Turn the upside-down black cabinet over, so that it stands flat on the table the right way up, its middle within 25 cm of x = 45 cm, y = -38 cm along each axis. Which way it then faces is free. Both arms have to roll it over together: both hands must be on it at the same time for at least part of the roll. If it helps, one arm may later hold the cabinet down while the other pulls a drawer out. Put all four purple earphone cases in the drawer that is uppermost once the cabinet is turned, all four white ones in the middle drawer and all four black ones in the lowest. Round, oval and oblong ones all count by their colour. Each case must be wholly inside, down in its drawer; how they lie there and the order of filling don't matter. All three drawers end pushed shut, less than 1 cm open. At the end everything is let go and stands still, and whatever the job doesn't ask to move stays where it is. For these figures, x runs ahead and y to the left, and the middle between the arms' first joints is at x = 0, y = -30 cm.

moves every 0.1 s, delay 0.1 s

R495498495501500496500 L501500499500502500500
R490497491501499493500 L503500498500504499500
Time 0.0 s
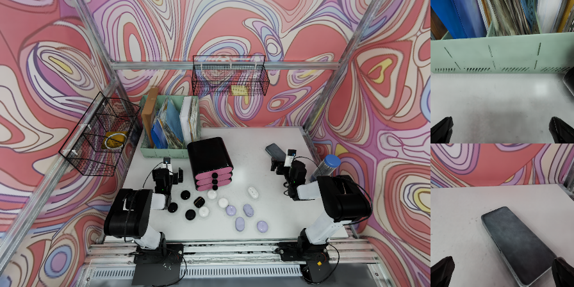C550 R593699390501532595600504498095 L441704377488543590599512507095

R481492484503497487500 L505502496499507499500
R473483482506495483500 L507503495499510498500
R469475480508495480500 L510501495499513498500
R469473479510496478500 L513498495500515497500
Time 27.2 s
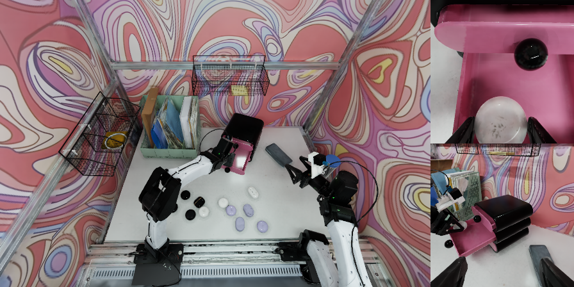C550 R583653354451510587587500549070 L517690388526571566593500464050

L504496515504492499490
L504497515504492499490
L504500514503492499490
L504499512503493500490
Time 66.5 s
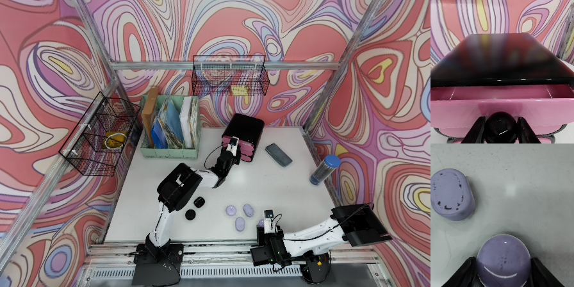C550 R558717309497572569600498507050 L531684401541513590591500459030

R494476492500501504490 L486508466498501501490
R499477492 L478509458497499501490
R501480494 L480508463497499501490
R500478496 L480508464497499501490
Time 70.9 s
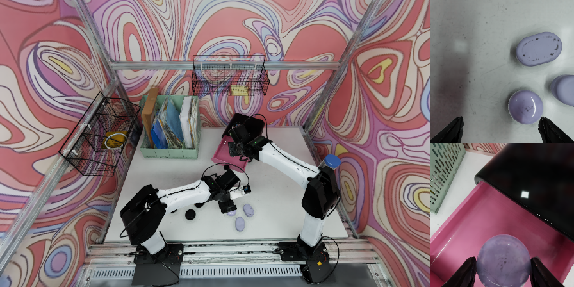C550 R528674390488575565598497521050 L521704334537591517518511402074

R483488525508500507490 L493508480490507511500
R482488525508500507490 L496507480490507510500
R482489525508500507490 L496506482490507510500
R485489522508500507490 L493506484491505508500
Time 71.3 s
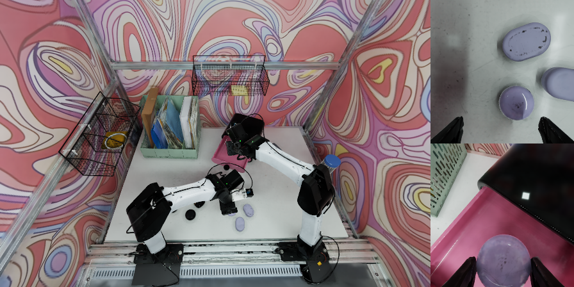C550 R526675392488574566598497521050 L521706331530595511512507401074

R485488521508500506490 L493506484492504508500
R484488521508500506490 L493505484492504508500
R483489522508500506490 L494505484492504509500
R485489521507501506490 L495504488493503507500
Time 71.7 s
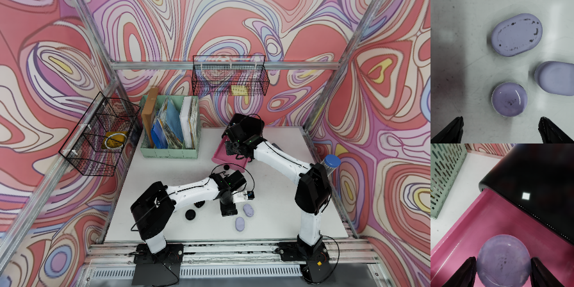C550 R524676394488574566598497521050 L521706328525597506508504400074

R488487520508501506490 L493504489494502506500
R489485518508501506490 L492503491494502504500
R490484517508501506490 L493502492495501504500
R490484517508501506490 L495502492495501503500
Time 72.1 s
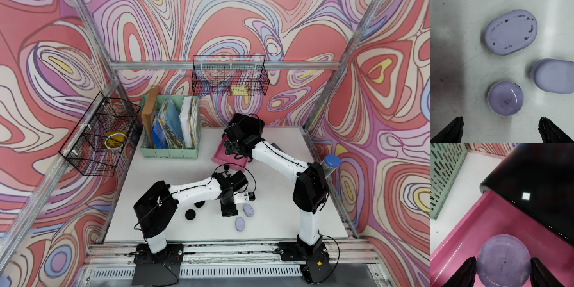C550 R524677395488575565598497521050 L521707327522597504506503400074

R490484517508501506490 L495502493495501503500
R491486516507501506490 L496502493496501502500
R494490512505501504490 L497501494497501501500
R496494508504500503490 L499500496
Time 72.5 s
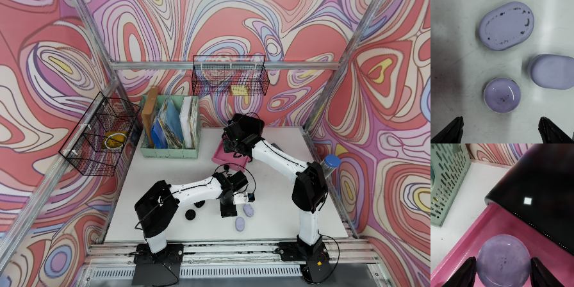C550 R522675397486571569598500521050 L520707326520598502506501400074

R498497504
R500499502
R502501500
R503503499
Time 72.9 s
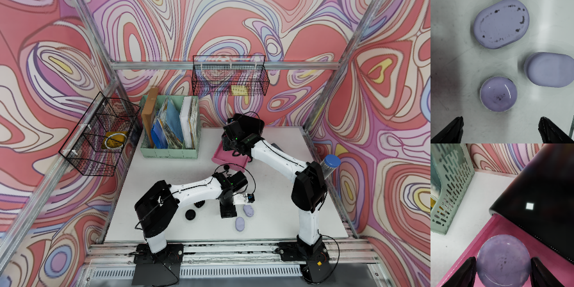C550 R520673399484568571598502521050 L519707325520598500505499400074

R503504498
R503503498
R502503498
R502502498
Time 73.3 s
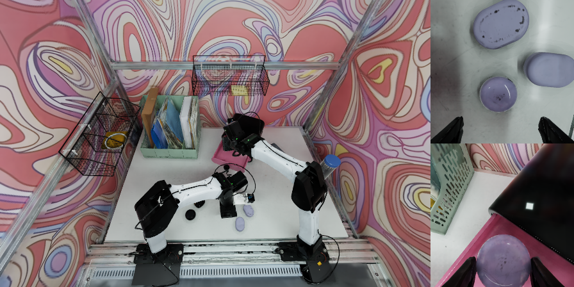C550 R520673399484569571598501521050 L519707325520598500505499400074

R501501499
hold
R500498499
R500498499
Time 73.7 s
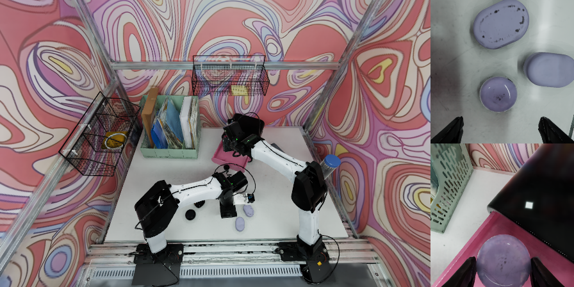C550 R521674399484569571598501521050 L519707325520598500505499400074

R502510502499500500490 L501514500
R503523505 L502527498500500501500
R503528506 L501535497
R500527506499499500490 L501539496
R495520506 L501530499
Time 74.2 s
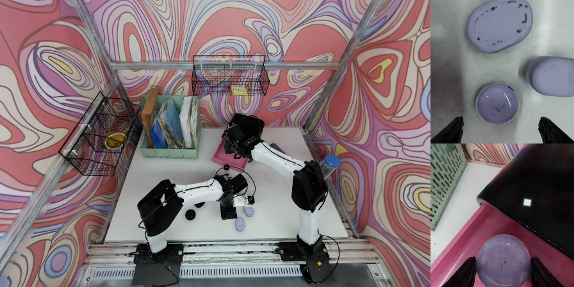C550 R523680399486570570598499520050 L520713325519598500504499400074

R492517505 L502522501
R493515503500498501514 L501514501500498500460
R494513502500499501512 L500511500500498500460
R494500502500499501509 L498510498499498501480
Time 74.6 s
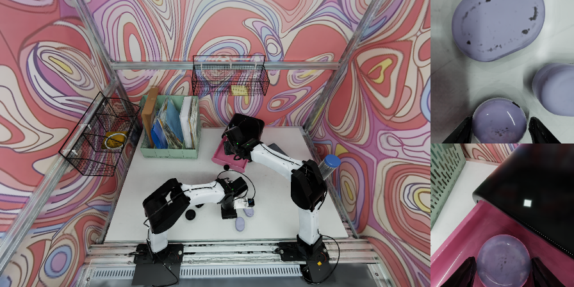C550 R523683401486570570598500520057 L521718325520598500504499400053

R494488501 L496509497499498502485
R494479499500499501500 L496496499499498501485
R494471498 L497483500500498501485
R496473495 L493469499
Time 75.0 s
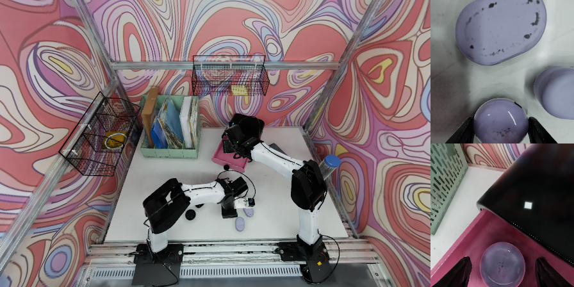C550 R522679401485568572598500520061 L522718326521598500504500400050

R498475492 L492455500
R501483485 L486448497501497498490
R504489479497499499500 L480449493500496499490
R505492475496499499500 L474455488499496500490
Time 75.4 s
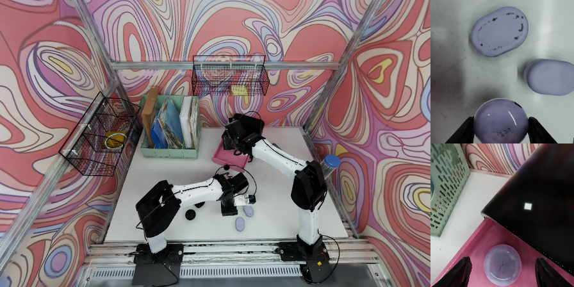C550 R522674401485569571598500520061 L521707325522598501504501400050

R506491470495498499500 L471459487498493500490
R507491466493497499500 L470460487498490498490
R508493463491496499500 L470459486498489497490
R505494470492496500500 L476470489498490498490
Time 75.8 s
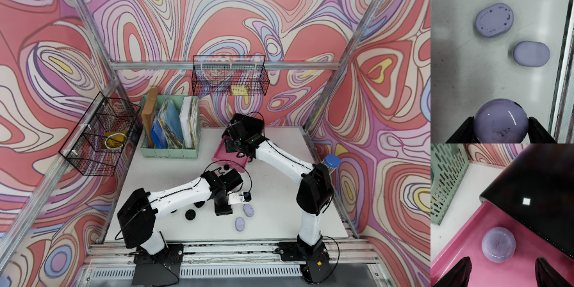C550 R525672395486572568598498522061 L514694322525597503508501400050

R505498468492496500500 L476472489497490498490
R506502465491496499500 L476470491497489498490
R509504460489496498500 L474463491498487497490
R506500466491497499500 L479465493500489496490
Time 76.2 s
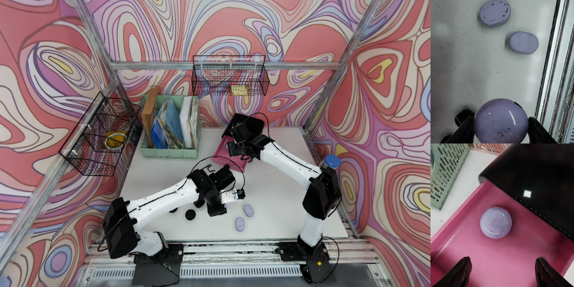C550 R528672388486576563597498524061 L507685319527596504515500401050

R507500466491497500500 L478464495500489496490
R508503464490497499500 L475465496499488497490
R510507459489496498500 L472461497498486498490
R507505466491497499500 L478468497499489498490
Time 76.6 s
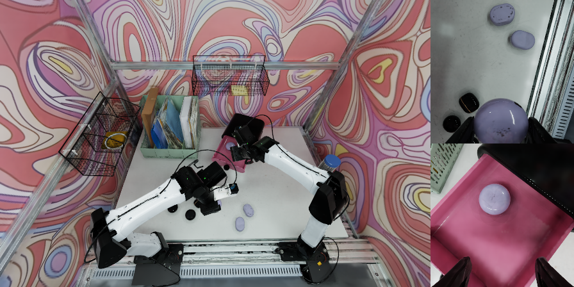C550 R532673380486581557596498527061 L501674318530595508524500403050

R508507462490496499500 L478468501498489498490
R510510458489496498500 L477469506497488498490
R509510460489497498500 L480472508498489499490
R510511457488496498500 L485477515498490499490
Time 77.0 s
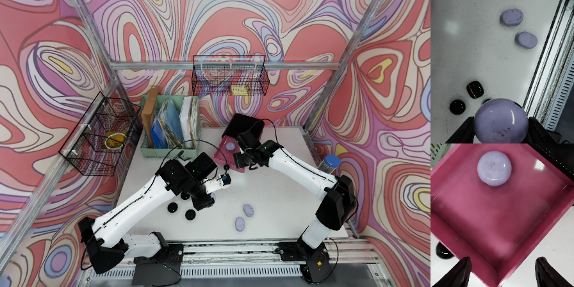C550 R535676371487586550595497530061 L495663320533594512534500406050

R510514455488496498500 L489485522497491500490
R510514459489497498500 L492491523497492500490
R508513461489497498500 L499496529499491499490
R506512465490498499500 L504498532500490498490
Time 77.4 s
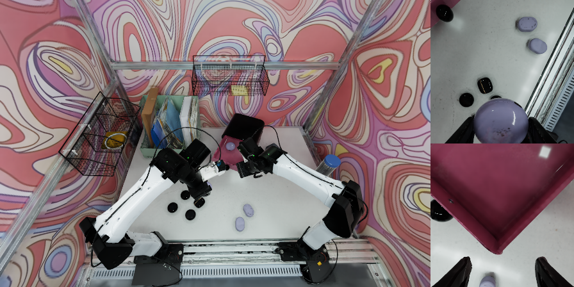C550 R538680361488590542594497533061 L493658327532594514544499410050

R507515463489498498500 L507498541501488497490
R506512468490498499500 L508498536502489497490
R505512469491498499500 L509501538503487497490
R505513468491498499500 L509503540504486498490
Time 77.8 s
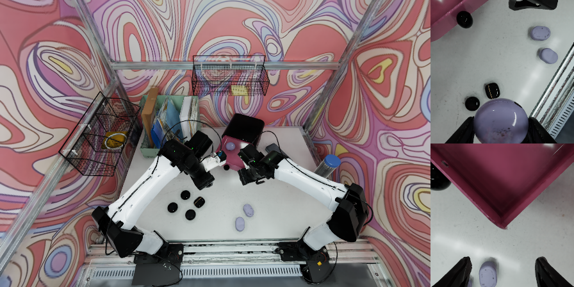C550 R540684353489593535594498535061 L495659336531594516551497414050

R506516464490498498500 L509505549504483499490
R505513469491498498500 L507504544505485500490
R504514470491498498500 L508505544505484499490
R504516469490498499500 L509506544505483499490
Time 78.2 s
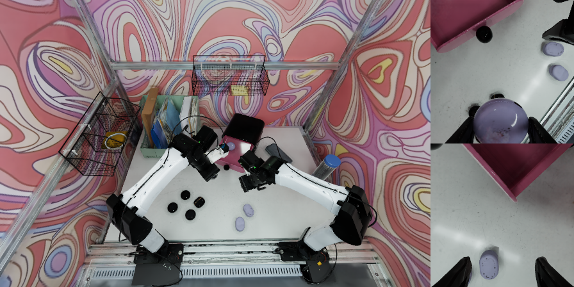C550 R541689347490595529593498537061 L499662347529594519560498420050

R504519466490498499500 L512507549504481499490
R503513472492499499500 L509506541504484499490
R500513473492499500500 L509507541504483499490
R499515473492499500500 L508507542504482499490
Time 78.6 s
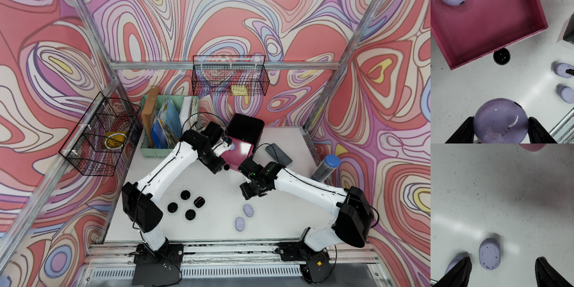C550 R543694340492597522592498539061 L503666357526594523569498428050

R500520469491498499500 L512508548504480499490
R499515475492499499500 L509508540504483500490
R499512479493499500500 L507511535502483501490
R499511482494500500500 L506508531502484501490
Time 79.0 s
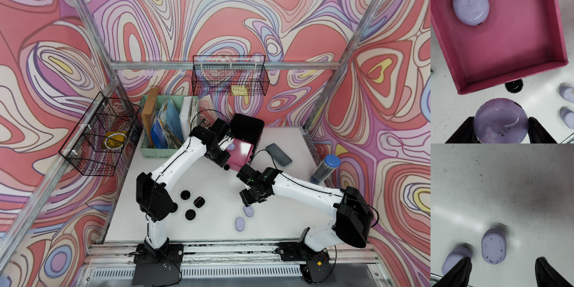C550 R543700334493598516591500541061 L508671368523594526579498439050

R500514480493500498500 L507507531502485501490
R500513481493499498500 L505509526501486501490
R500510484494500498500 L502509520500488502490
R501510485494500498500 L500507516501489502490
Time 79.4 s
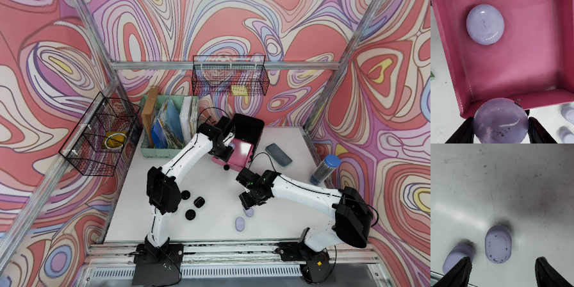C550 R542702331493599514591501542061 L512673376521593529585498447050

R501510486495500498500 L499504515501490502490
R501510486495500497500 L498504513501491502490
R501509487495500497500 L499504513501492502490
R501508487495500497500 L499505512501493502490
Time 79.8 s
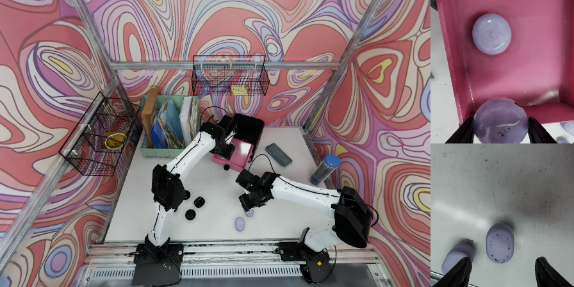C550 R542704330493599513591501542061 L513675379519594530588498452050

R502509487495500497500 L499506512500493502490
R503509487495500497500 L499505511501493502490
R503508488495500497500 L497504508501494502490
R502507489495500497500 L496503506501495503490
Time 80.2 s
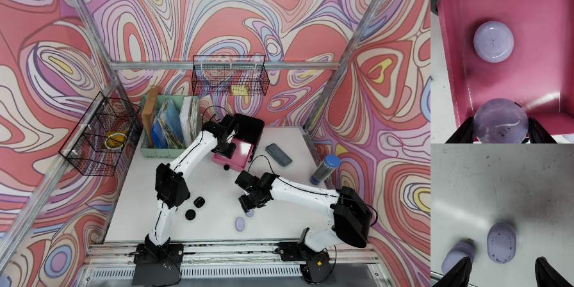C550 R542705329493599512590501543061 L514676381518594530589497455050

R502506490495500498500 L496502505501496503490
R502506490495500498500 L496502505501496503490
R502506490495500498500 L496503505501497503490
R503505491496500497500 L496503504501497502490
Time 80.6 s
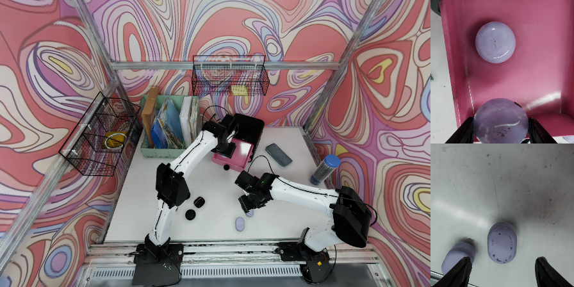C550 R542705328493599511590501543061 L514676382517594530590498456050

R503504492497500498500 L497503504501497502490
R503502495 L498501503
R503500497 L499501502
R502499499
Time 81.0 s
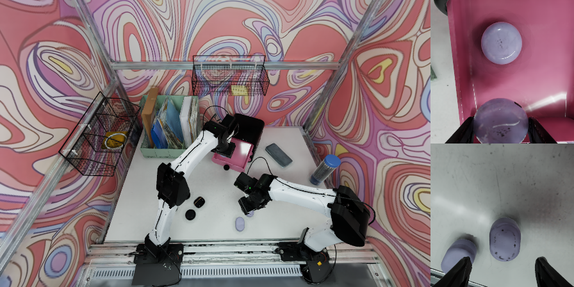C550 R542706326495600508590501543061 L513676382515594531591500458050

hold
hold
hold
hold
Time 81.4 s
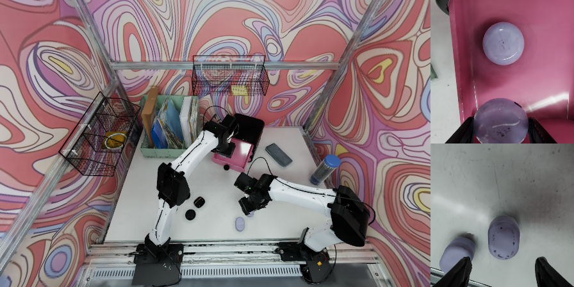C550 R543706326495600508591501543061 L513677383514594532591500459050

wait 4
R500512501500501500500 L503506503498499500490
R501525501499503499500 L507514506496498500490
R501533501499503499500 L509521509496498500490
R499535503 L508526508495499500490
R495526506501502502500 L503527503495499501490
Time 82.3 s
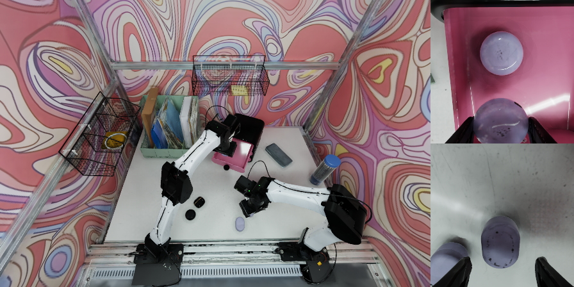C550 R544713325498600506591499541061 L515680385514594531592500460050

R493519507502502503500 L501523502496500500490
R493512507502501503463 L501515501498500499514
R495509506502501502463 L500514500498500499513
R497506504501501502479 L500500498498500499510
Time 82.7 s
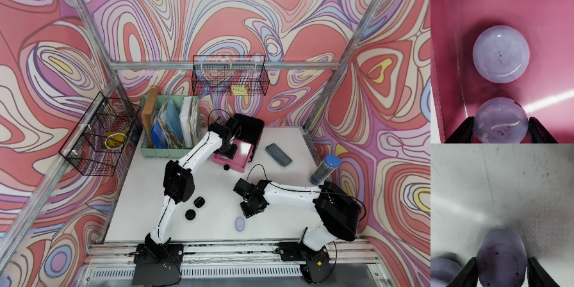C550 R544718325497600506591500541043 L516685386512595529592500460057

R498506504501501501484 L499487495
R497494504501501502484 L500477491
R495481505502501502484 L499474486
R496470505502501503490 L498478479497500501500
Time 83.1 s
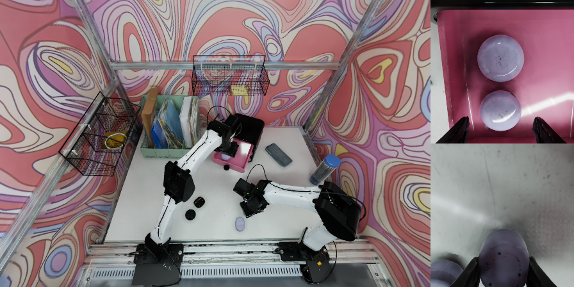C550 R543718325497600506591500541041 L516678386514594531592499460062

R497458505503502503490 L496481474496501502500
R509454506505503503490 L496488468495500502500
R522456506507504502490 L496487464498499502500
R526468505506504500490 L495487469
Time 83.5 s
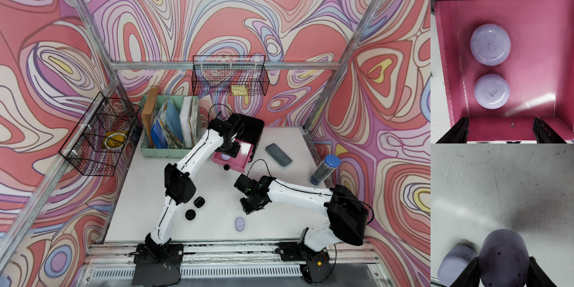C550 R543708327493599510592503540041 L517675380513595528591500459062

R530469508506504499490 L497488468500497500500
R532470509506504499490 L500491470501494499500
R536466511506504500490 L500497467501492500500
R527471509506502500490 L500497475501494500500
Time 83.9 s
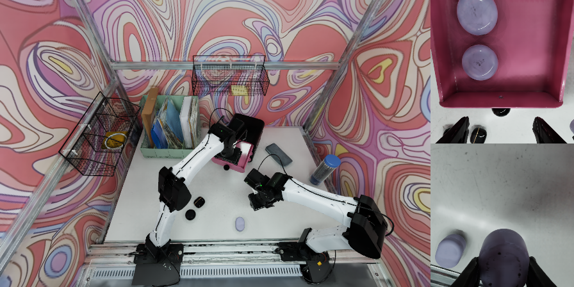C550 R551699329492599515594502534041 L518673369511596526592500461062

R525471511506500500490 L501497475502493499500
R525469515506500501490 L500499474502492498500
R529464519506501502490 L499503467501491499500
R526460524507501503490 L503504462501491499500
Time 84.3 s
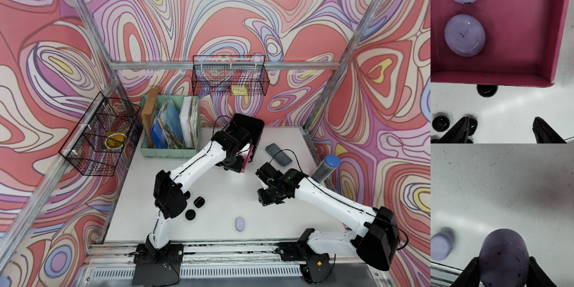C550 R560692332492598519596502529041 L519675360508596526594501465062

R520461526505499504490 L505505462502490498500
R514467524504497503490 L502506468502490498500
R506472528503497502490 L501508468502490498500
R499476532503497501490 L501510468502490498500
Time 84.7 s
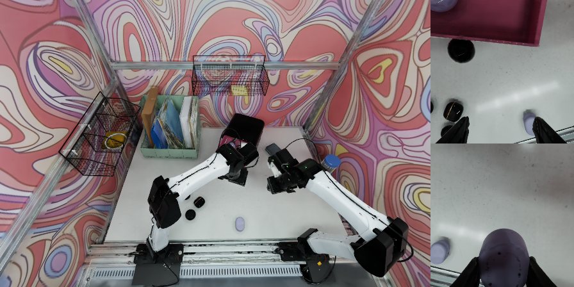C550 R567681340490596526597503525041 L522678347507596526595501470062

R496479532503497501490 L501510470502491498500
R490481535505498502490 L501510472502491498500
R484482536506499502490 L501510475502491498500
R478483540506500502490 L500512475502491499500
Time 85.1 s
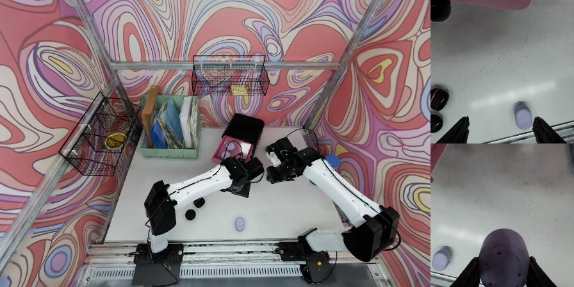C550 R566677350490596526597503525041 L524683336506596526597500475062

R482485534506500502490 L498509480502493499500
R479486535507501502490 L498511480502493499500
R475487535507501501490 L498513478502493499500
R469487541507501501490 L499516473503493499500
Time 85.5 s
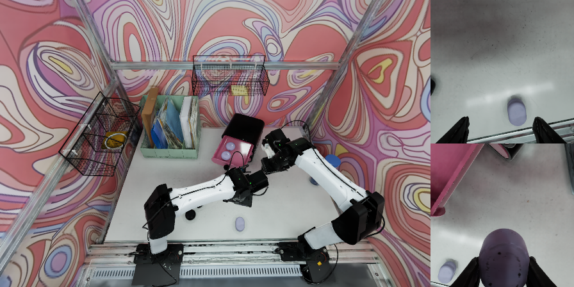C550 R561675359490595528597503525041 L526688328505596527598500480062

R477490532506501501490 L498511481502494499500
R477492530506501500490 L498514483503494499500
R475491530505501500490 L499518483503493499500
R469491533505501499490 L498524479503493501500
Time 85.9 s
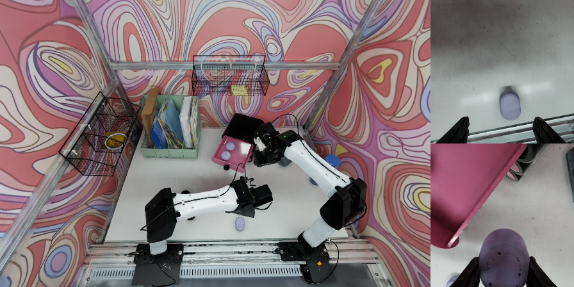C550 R553674369490595530597502525041 L529693320505596527599500483062

R469495531503500499490 L500523478502495500500
R475497525 L500521484502495500500
R479496521 L497521491502495501500
R483495517 L495520494502495502500
